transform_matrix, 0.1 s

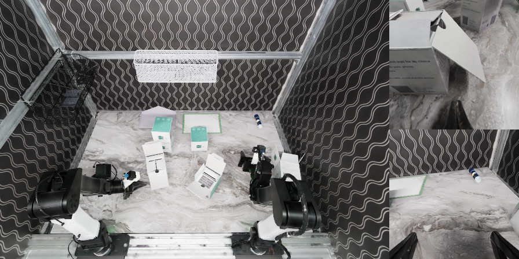R 368 -335 96, 96 -7 -28, -9 -99 -7, 92. L 244 184 33, 27 -87 -41, -96 -28 -3, 0. Camera -123 -47 895, 63 -1 -78, -1 -100 1
right matrix: 0.275 -0.095 0.957 0.368 -0.094 -0.993 -0.071 -0.335 0.957 -0.070 -0.282 0.096; gripper: 0.092
left matrix: 0.089 -0.960 0.267 0.244 -0.400 -0.280 -0.873 0.184 0.912 -0.029 -0.409 0.033; gripper: 0.000

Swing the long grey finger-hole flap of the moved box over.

right matrix: 0.274 -0.094 0.957 0.368 -0.094 -0.993 -0.071 -0.335 0.957 -0.070 -0.281 0.096
left matrix: 0.138 -0.950 0.279 0.256 -0.388 -0.311 -0.868 0.145 0.911 0.012 -0.412 0.031
